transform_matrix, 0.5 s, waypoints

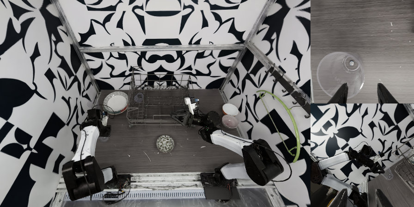R 251 -37 316, 12 97 19, 78 3 -63, 35. L 263 378 116, 34 8 -94, -2 -100 -10, 41. Camera -129 63 888, 63 -1 -78, -2 -100 0
right matrix: 0.619 0.776 0.116 0.251 -0.220 0.030 0.975 -0.037 0.753 -0.629 0.190 0.316; gripper: 0.035
left matrix: 0.940 -0.016 0.342 0.263 -0.048 -0.995 0.085 0.378 0.339 -0.096 -0.936 0.116; gripper: 0.041

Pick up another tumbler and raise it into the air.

right matrix: 0.618 0.777 0.115 0.251 -0.221 0.031 0.975 -0.037 0.754 -0.628 0.191 0.316; gripper: 0.036
left matrix: 0.939 0.001 0.344 0.281 -0.031 -0.996 0.089 0.382 0.343 -0.094 -0.935 0.070; gripper: 0.040
